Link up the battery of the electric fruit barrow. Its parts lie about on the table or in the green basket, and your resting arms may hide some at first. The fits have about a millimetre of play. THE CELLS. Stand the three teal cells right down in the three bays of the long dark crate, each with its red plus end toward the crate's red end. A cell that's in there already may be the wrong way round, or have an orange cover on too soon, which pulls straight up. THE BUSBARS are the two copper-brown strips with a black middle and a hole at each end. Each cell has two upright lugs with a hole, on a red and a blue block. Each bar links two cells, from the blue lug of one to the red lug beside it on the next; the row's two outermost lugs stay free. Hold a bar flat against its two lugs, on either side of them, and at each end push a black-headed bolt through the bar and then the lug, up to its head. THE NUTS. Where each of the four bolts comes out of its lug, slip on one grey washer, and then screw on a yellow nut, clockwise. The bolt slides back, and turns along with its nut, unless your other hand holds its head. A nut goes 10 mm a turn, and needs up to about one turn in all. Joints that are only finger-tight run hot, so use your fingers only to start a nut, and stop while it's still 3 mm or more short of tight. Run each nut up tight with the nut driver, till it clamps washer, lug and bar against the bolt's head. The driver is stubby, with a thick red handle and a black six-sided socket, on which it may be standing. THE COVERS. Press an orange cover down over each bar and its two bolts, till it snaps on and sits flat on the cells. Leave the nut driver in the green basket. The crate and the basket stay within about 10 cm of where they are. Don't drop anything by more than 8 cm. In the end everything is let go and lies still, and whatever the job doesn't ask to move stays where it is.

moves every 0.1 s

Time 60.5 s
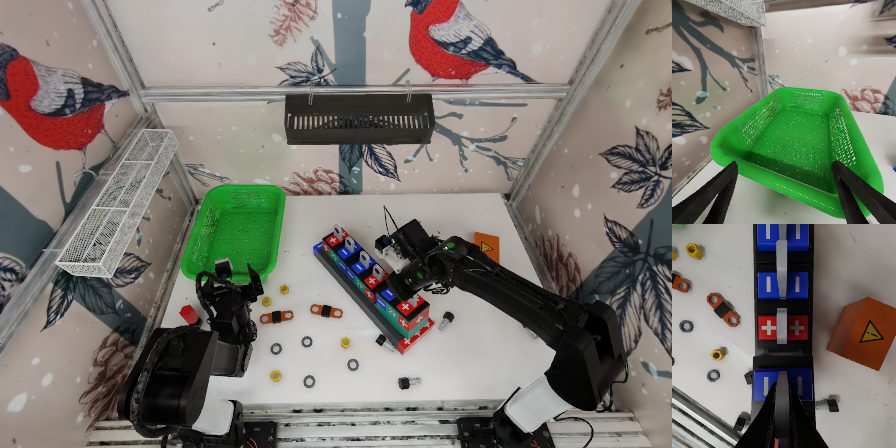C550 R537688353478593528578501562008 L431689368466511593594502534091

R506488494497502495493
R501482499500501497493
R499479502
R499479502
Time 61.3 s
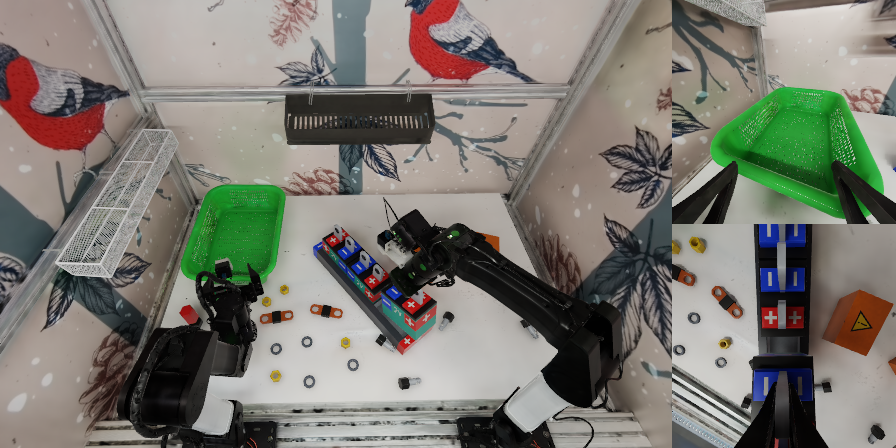C550 R539682352481595524579501562008 L431689368466511593594502534091

R498498503502501498493
R498497504503501499493
R498497504503501499493
R499497503
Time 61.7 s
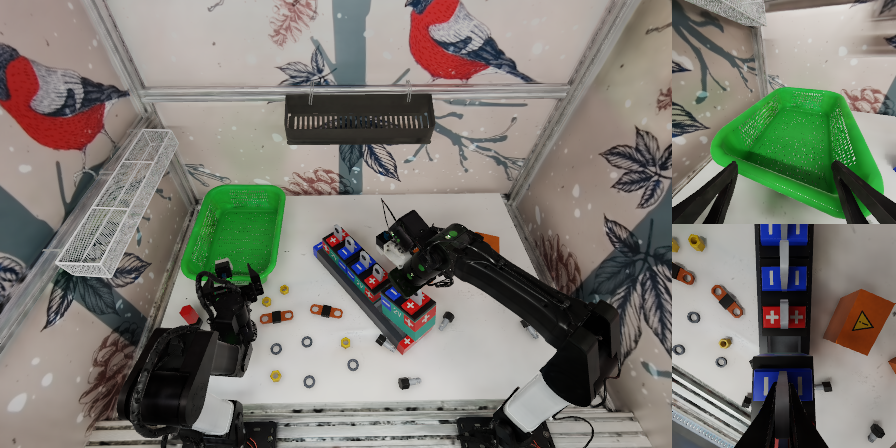C550 R538682351481595523579500562008 L431689368466511593594502534091

R499497504
R499497503
R499498502
hold
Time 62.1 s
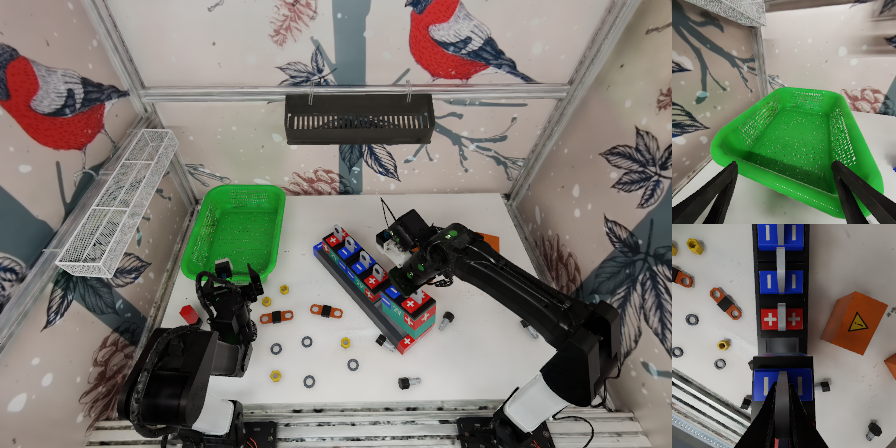C550 R538681352482595525579499561008 L431689368466511593594502534091

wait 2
R496501501505499500493
R494502501510499499493
R494502501511499499493
R496502500514500499493
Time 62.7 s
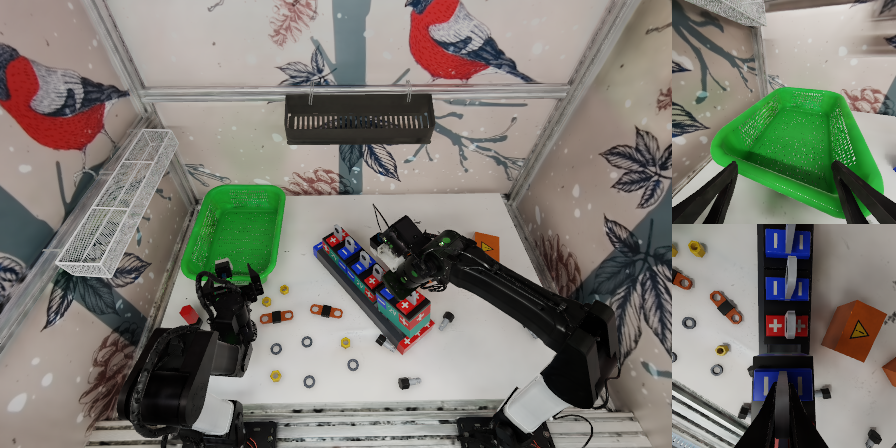C550 R535683352483594531578494563008 L431689368466511593594502534091

R498497502516501500493
R499494504516501501493
R501494506512502501493
R502494506509502502493
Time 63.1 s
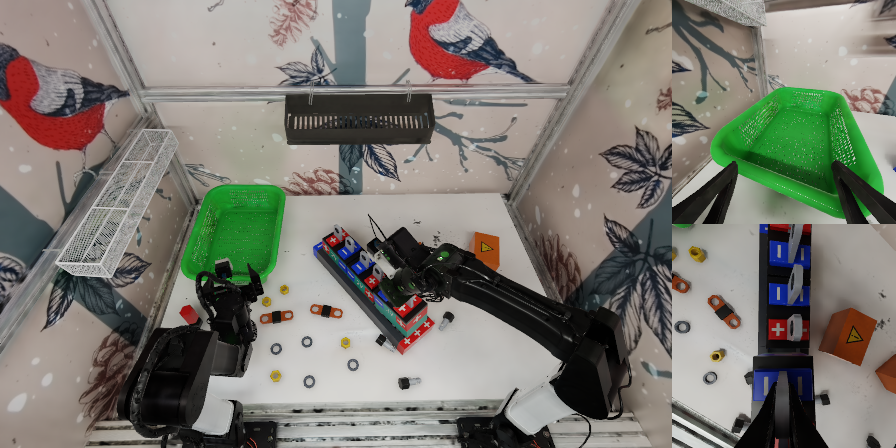C550 R534683352483590540577487562008 L431689368466511593594502534091

R504494505506502501493
R505495503505501501493
R505495502504501501493
R504495501504501501493
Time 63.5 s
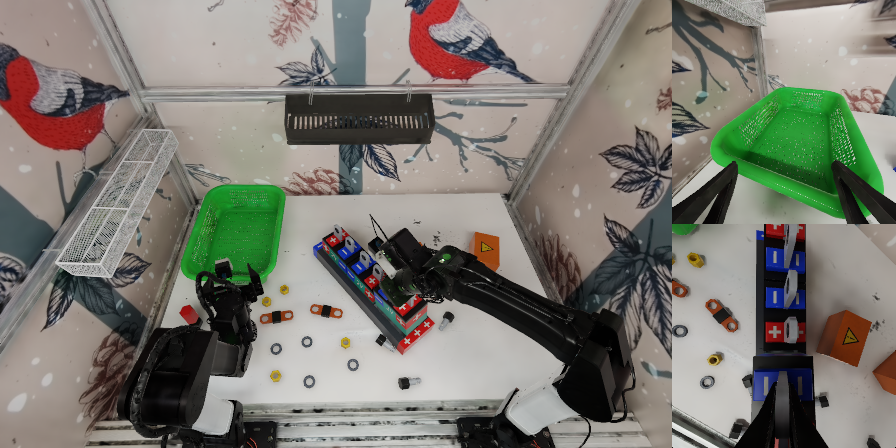C550 R534683352482589543578486561008 L431689368466511593594502534091

R503496502
R501498502
hold
hold
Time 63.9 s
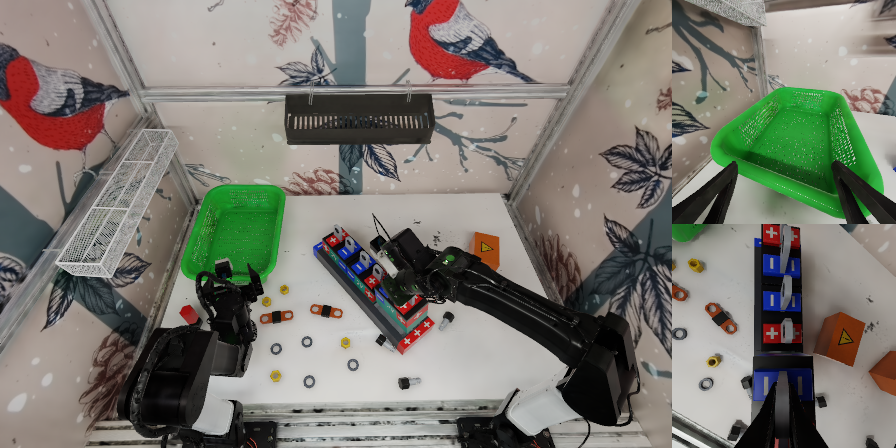C550 R535682353482587545578485560008 L431689368466511593594502534091

hold
hold
R501505499
R501508499499499499493
R499509499
